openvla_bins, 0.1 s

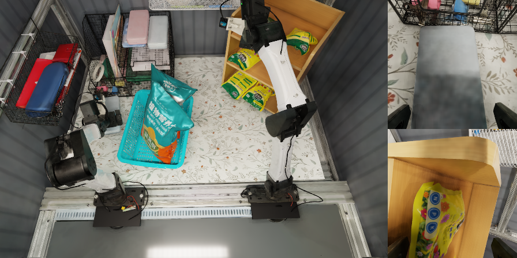R 221 -374 821, 26 -50 82, 15 -82 -55, 87. L -389 -59 1037, -9 -28 96, 99 -15 5, 89. Camera 936, -2 -46 -89

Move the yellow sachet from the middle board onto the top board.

126 136 123 134 128 128 249 128 128 128 128 128 128 255
